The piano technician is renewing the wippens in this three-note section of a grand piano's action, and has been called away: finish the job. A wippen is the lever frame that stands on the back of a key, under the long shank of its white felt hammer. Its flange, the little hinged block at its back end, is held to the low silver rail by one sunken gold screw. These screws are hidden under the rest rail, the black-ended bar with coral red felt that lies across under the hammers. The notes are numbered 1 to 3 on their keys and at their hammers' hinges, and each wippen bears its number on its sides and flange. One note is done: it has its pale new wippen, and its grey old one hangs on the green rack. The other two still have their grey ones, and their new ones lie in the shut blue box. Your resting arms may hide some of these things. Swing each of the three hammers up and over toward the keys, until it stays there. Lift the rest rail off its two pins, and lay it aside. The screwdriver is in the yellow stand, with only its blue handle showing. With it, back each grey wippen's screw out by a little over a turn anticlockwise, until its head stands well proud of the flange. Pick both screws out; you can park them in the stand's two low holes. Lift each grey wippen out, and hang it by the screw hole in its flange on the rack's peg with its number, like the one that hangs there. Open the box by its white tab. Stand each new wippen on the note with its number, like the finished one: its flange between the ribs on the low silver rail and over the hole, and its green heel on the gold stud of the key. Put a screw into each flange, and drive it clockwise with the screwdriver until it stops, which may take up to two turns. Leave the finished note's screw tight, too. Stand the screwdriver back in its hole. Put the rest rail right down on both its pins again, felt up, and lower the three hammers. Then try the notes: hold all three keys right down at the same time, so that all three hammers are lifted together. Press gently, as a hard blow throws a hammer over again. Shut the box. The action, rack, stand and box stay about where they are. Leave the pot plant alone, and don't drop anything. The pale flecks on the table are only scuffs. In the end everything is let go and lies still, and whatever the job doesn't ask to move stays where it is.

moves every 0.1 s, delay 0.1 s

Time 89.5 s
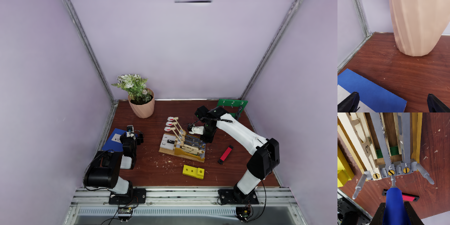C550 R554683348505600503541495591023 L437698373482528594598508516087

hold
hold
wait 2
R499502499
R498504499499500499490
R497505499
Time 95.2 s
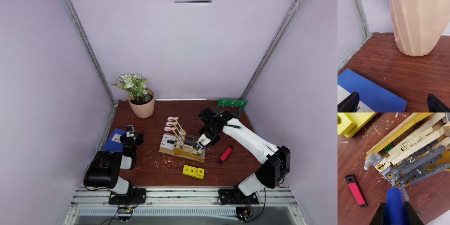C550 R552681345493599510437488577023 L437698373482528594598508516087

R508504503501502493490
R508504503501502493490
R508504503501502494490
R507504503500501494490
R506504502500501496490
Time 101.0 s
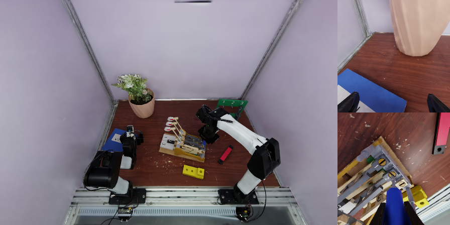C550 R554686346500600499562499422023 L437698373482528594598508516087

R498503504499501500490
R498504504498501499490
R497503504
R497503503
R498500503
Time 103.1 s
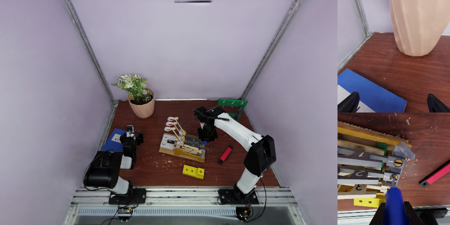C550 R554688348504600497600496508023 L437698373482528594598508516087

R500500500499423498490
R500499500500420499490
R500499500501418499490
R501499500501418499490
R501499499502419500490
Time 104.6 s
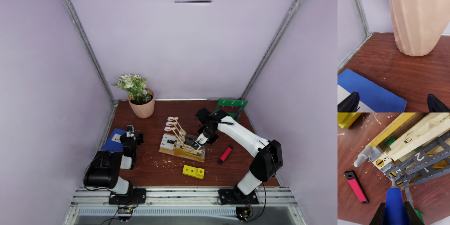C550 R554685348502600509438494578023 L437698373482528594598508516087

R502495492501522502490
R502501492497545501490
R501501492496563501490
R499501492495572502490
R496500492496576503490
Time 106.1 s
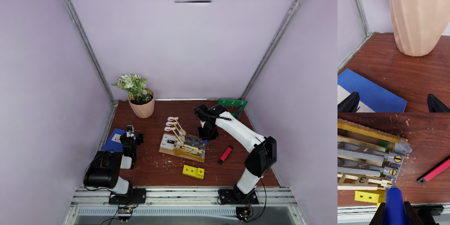C550 R554683347503600498600497493023 L437698373482528594598508516087

R499504499497582503490
R499504498498559502490
R499504497498537502490
R498504496498519502490
R499503496498509502490
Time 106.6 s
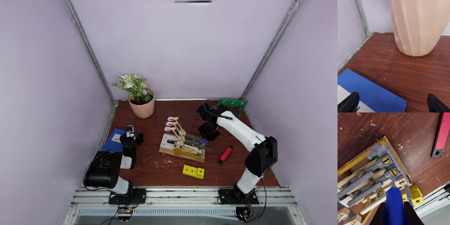C550 R554683348499600497568498427023 L437698373482528594598508516087

R499503496498505501490
R500503496499503501490
R500502497
R500501498
R499498500
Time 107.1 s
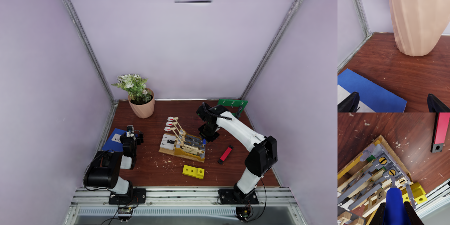C550 R554684347498600495563497422023 L437698373482528594598508516087

R500497500
R500498499
R501498499
R501498499
R500497500
R500498500
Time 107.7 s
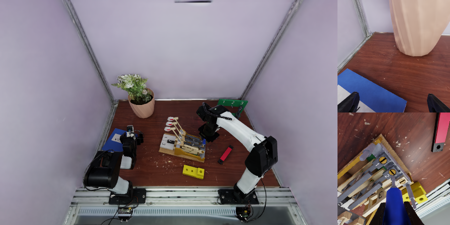C550 R553684347498600495563498422023 L437698373482528594598508516087

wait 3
R500500501500502500490
R500501502499505500490
R500502503499507499490
R501503504499509499490
R500503504498510499490
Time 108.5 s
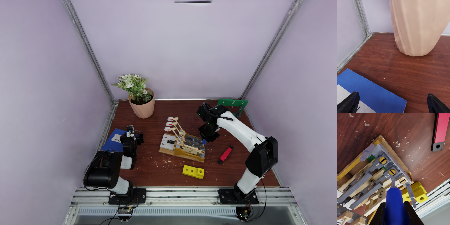C550 R554684347498600495560498420023 L437698373482528594598508516087

R500504505498511499490
R499506505498508499490
R498507505497506498490
R498509505497503498490
R498510505496502498490
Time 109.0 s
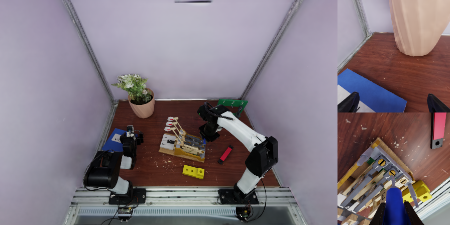C550 R554684348498600495554497416023 L437698373482528594598508516087

R498509504497502498490
R498507504497502499490
R498506503498502499490
R498505503
R498505503
R498505503
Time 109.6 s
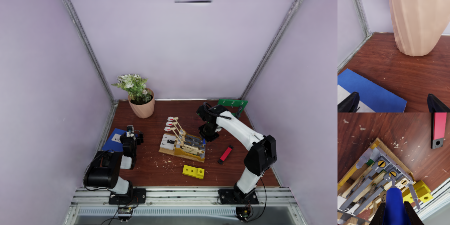C550 R554685348498600494553496415023 L437698373482528594598508516087

R499505503
R499503502
hold
hold
hold
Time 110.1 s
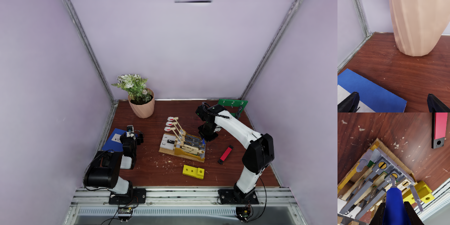C550 R553687349499600492552494415023 L437698373482528594598508516087

R500500499500478500490
R500500498500457499490
R500500498500438499490
R502500499500429499490
R501501497500423499490
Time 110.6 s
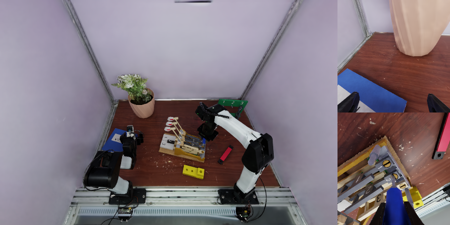C550 R553686349500600493577495437023 L437698373482528594598508516087

R502501497501421499490
R502501497501420498490
R502501497501419498490
R503501497502417498490
R503501497502416499490
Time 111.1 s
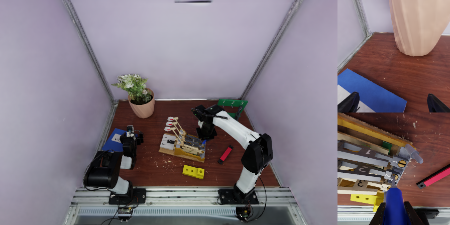C550 R553686349504600495598497521023 L437698373482528594598508516087

R504501497502418499490
R503501498502420499490
R503501498502421498490
R502500498502420499490
R503500497502420499490
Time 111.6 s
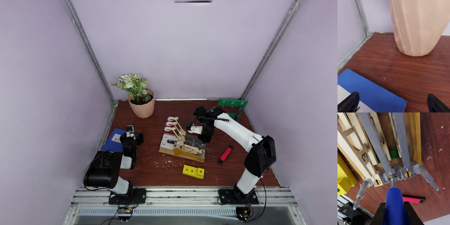C550 R553686349505600501542497591023 L437698373482528594598508516087

R504500497502419499490
R505500496502419499490
R506499495501419498490
R505499494500440498490
R505500494500462498490
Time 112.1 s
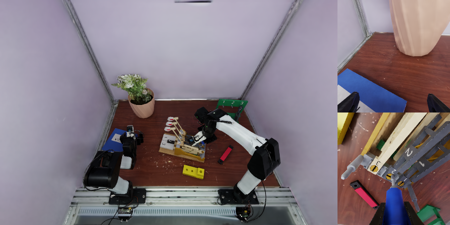C550 R553686349502600506454496588023 L437698373482528594598508516087

R505490491503483501490
R505480488506496504490
R505481489506500504490
R503486491504500503490
R504496491500522500490
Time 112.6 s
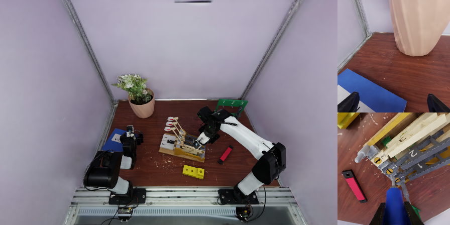C550 R554682348498599512438490578023 L437698373482528594598508516087

R505502491496545499490
R504502491495563500490
R500501492495572500490
R497500493496576501490
R497499493496579501490
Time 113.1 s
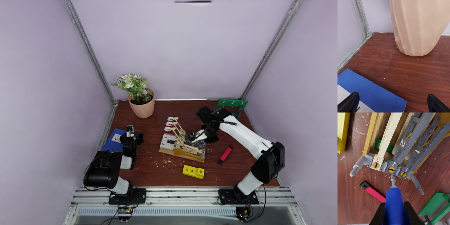C550 R554681348504600508491492599023 L437698373482528594598508516087

R498499494496580502490
R498499495496581502490
R498501496497581502490
R498502497497582503490
R499503497498582503490
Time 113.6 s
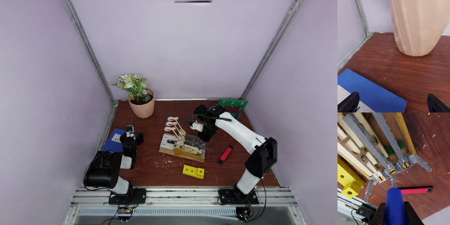C550 R553681348506600501576495565023 L437698373482528594598508516087

R500502498498582503490
R499502499498582503490
R499502500498581503490
R500503500498581502490
R501503500498581501490
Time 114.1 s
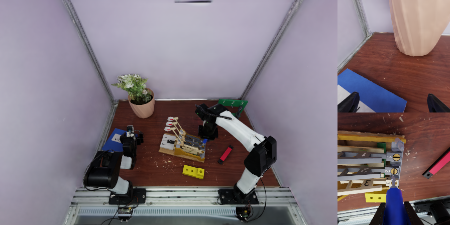C550 R553682348501600496596498473023 L437698373482528594598508516087

R501503499498559500490
R501504498499537500490
R500503498499518500490
R501504498499509500490
R501503497499504500490
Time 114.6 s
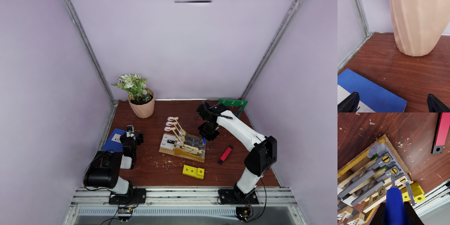C550 R553682348498600496566498425023 L437698373482528594598508516087

R501503498
R501503498
R501502498
hold
hold
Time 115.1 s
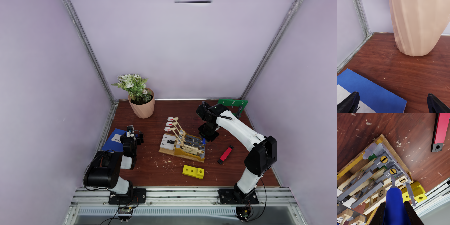C550 R553683347498600494563497423023 L437698373482528594598508516087

R500498500
R501498500
R501498500
R500498500
R500498500
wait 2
R500499500501503500490
R500500501500506500490
R501500502500509500490
R501501503500511499490
R501502504500512499490
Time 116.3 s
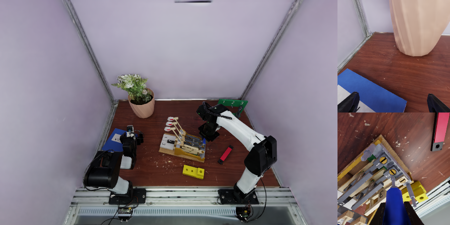C550 R554684348498600494560497420023 L437698373482528594598508516087

R501502504499513499490
R500504504499510499490
R500505504499507499490
R499507504498504499490
R498509504497503498490
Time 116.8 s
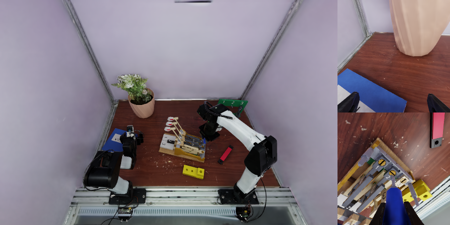C550 R554684348498600495553497415023 L437698373482528594598508516087

R498508504497503498490
R498508504498502498490
R498505503
R498504503
R499504503
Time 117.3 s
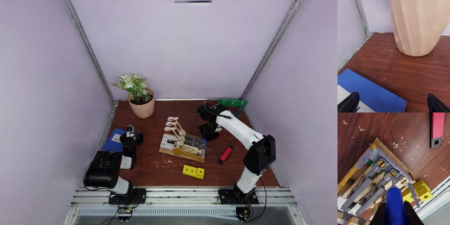C550 R554685348499600493552495415023 L437698373482528594598508516087

R499504503
R499504503
R499503503
R500501503
R500499502
hold
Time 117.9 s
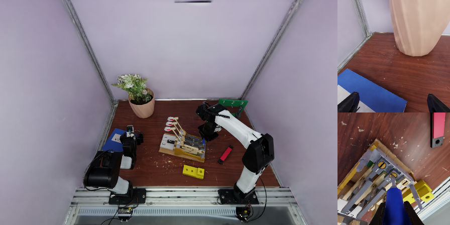C550 R554686349499600492550494414023 L437698373482528594598508516087

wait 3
R502491498503500502490
R503482496505500503490
R502483496505500503490
R501484496505500503490
R498488494503499502490
R495491492500498501490
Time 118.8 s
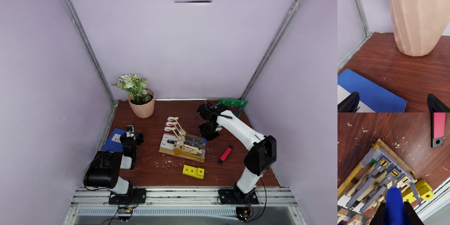C550 R554683349498600496550497414023 L437698373482528594598508516087

R496493494
R497495496501499501490
R500498496
R501500496
R501501496
R501502496
R502503496
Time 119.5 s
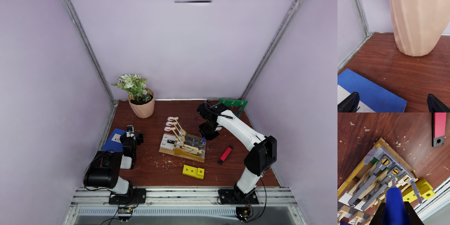C550 R553682349497600497550498414023 L437698373482528594598508516087

R503503495
R503501496
R502500496
R501499496
R501499496
